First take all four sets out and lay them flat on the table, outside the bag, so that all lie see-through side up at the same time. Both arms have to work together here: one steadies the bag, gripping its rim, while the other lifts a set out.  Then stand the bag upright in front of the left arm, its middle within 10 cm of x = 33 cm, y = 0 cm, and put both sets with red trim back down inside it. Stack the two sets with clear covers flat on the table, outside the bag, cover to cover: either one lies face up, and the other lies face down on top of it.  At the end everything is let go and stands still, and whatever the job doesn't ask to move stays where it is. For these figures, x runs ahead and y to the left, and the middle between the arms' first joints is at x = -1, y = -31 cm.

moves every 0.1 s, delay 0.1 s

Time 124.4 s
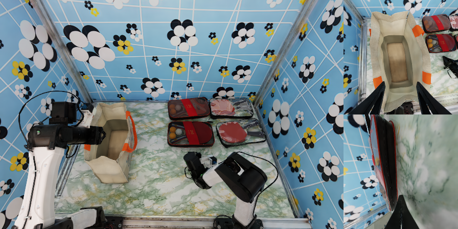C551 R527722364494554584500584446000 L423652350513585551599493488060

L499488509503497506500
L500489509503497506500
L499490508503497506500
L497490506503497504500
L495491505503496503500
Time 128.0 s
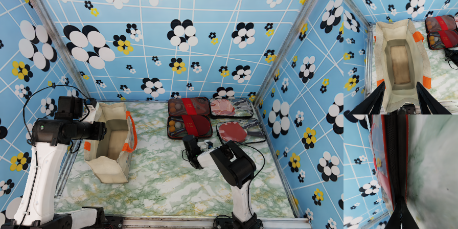C551 R526721387496554584499584446000 L424649353506584554599500489060

R499509513
R500509514
R500508514
R501508512
R502508511
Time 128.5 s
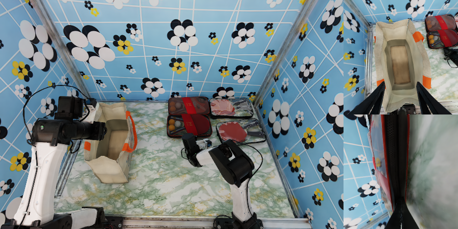C551 R524721390496555583500583445000 L424649353506584554599500489060

R502508510
R503508509
R503507509
R503507509
R503507509
R503507509
R503507509
R503507509
R503507509
R503507509
R503507509
R503507509
R501500507504501502514
R500492505507501502514
R500489504511501502528
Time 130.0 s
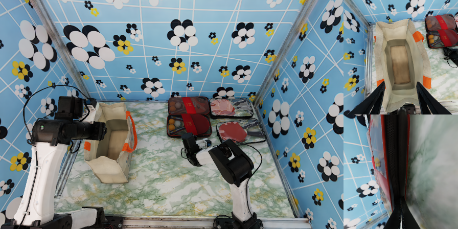C551 R524722389496556583501583444011 L424649353506584554599500489060

R502484504515502502518
R503483505517502501527
R504484507518502501518
R504483508518502501527
R504484509517502502518
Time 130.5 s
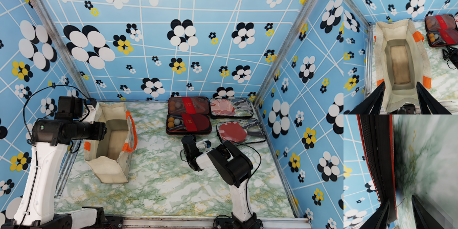C551 R523718388495543590501590457051 L424649353506584554599500489060

R504483511517502501517
R504484512517502501508
R504480513519502502496
R504476514521501502495
R503472513523501503495
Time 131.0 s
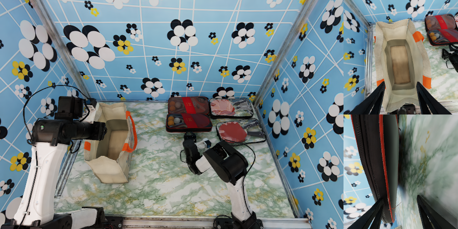C551 R523715390496529595502596471060 L424649353506584554599500489060

R503468512524501503500
R503469507521501503507
R504470502518501503508
R505476500513501503507 L508499504499500492500
R505481499510502503500 L515497509498501484500
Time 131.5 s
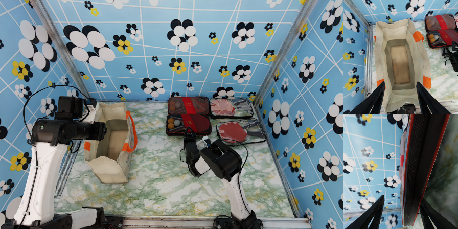C551 R523709392495512599502599488068 L424649353506584554599499489060

R505487506504502503496 L522496514497501477500
R505493513499502503495 L526493516497501473500
R505498520494502503488 L529490515498501470500
R504499525492501504491 L531487515499501469500
R503498524491501505483 L531485517499501468500
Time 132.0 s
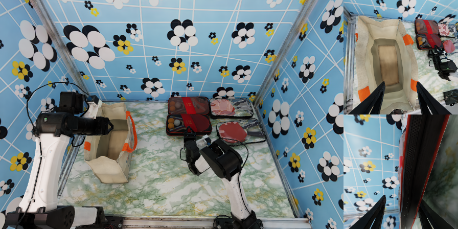C551 R524712395497519598504598481057 L432650358530582548595471490060

R501498521490500505487 L531484519500501468500
R500495514494500505460 L531483520500501468505
R499491509498500505460 L531482519500501468505
R500475497502500505470 L529486518499501470500
R500465487502500504474 L526489517498501471500
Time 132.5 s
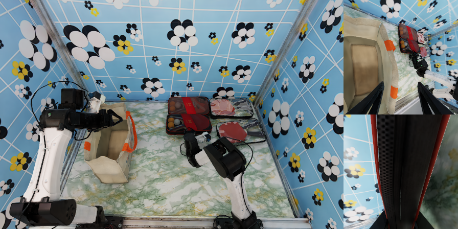C551 R524714399497530595502595470025 L444646363556568546580440491064

R500461482503500503475 L521490516498501476500
R499453481506496504476 L519488515499501477500
R495445484510491506476 L519487515500501477500
R493440486512489507490 L519488514499501478500
R490429489515485508490 L519487514500501478500
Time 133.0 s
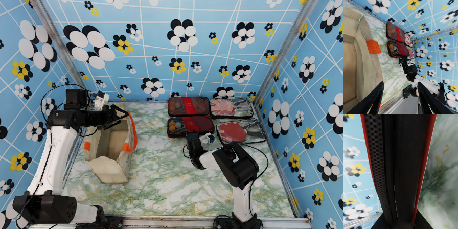C551 R526706390492536593506593464024 L451645368572554544562422496064

R489423491517483509490 L520484514501502478500
R490427492517483509490 L518485512501502479500
R491428492518482509490 L519483511501503480500
R490429490517480509490 L519481510502502480500
R489437491516482508490 L516481508503502483500
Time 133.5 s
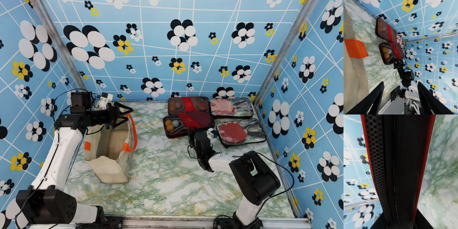C551 R524691386472529591507596472025 L456644373581539543543410500064

R486433488517480509490 L515481507503502483500
R483431486518477510490 L515477507504502482500
R482430483518474511490 L516476507504503482500
R481427482519472512490 L516476506504503482500
R479428481519471513490 L511476504505503486500
